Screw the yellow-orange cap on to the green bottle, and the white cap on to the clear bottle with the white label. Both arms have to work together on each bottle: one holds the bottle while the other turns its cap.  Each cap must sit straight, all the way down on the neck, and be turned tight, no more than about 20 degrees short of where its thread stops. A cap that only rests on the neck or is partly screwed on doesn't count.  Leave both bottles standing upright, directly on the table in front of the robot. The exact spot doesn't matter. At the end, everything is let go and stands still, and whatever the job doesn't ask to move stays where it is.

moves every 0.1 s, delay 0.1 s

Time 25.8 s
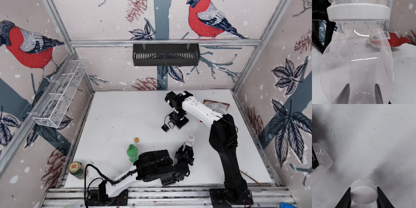C550 R536696373502600498437502578039 L550705351538501593593502462039

R515456476501489501490
R516456474501488502490
R518461469500488501490
R521462465500487501490
R518465470500488501490
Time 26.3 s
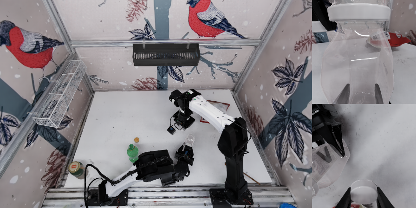C550 R541685365501600499430501571039 L550705351538501593593502462039

R517470472501489501490
R516479474500490501490
R516485473499491500490
R514485478500492500490
R512484480500493501490
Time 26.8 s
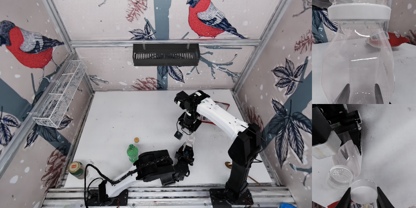C550 R545679357501600500423500564039 L550705351539501592592502461039

R513486479498494500490
R512488481498494500490
R510488484499495500490
R509487484500495501490
R509486484500495501490
